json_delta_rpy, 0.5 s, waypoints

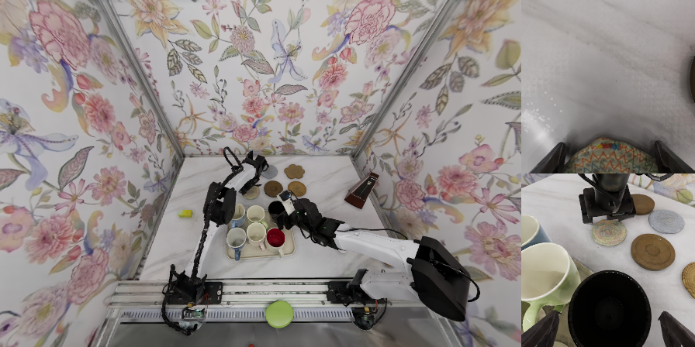R 289 -33 124, 65 51 -57, 62 -79 0, 94. L 494 146 15, 26 32 -91, 79 -62 1, 77. Camera -62 60 793, 64 0 -77, 0 -100 0

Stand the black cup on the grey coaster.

{"right": {"position": {"x": 7.2, "y": 7.1, "z": -21.2}, "rotation": {"roll": -0.3, "pitch": 0.1, "yaw": -0.2}, "grip": 1.00}, "left": {"rotation": {"roll": -0.1, "pitch": -0.1, "yaw": -0.1}}}
